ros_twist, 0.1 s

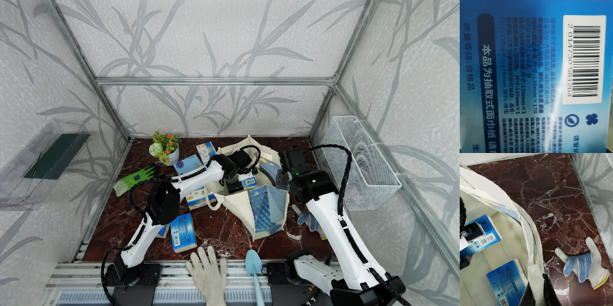R 265 -282 273, 60 -16 -79, -23 -97 3, 8. L 372 -85 84, 33 -12 -94, -92 -27 -29, 77. Camera -124 -60 881, 65 -1 -76, -1 -100 0

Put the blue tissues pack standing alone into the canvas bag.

right_twist: {linear: {x: 0.000, y: 0.000, z: 0.000}, angular: {x: 0.00, y: 0.00, z: 0.00}}
right_gripper: {position: 0.000}
left_twist: {linear: {x: -0.003, y: 0.003, z: -0.028}, angular: {x: 0.03, y: 0.00, z: 0.02}}
left_gripper: {position: 0.070}
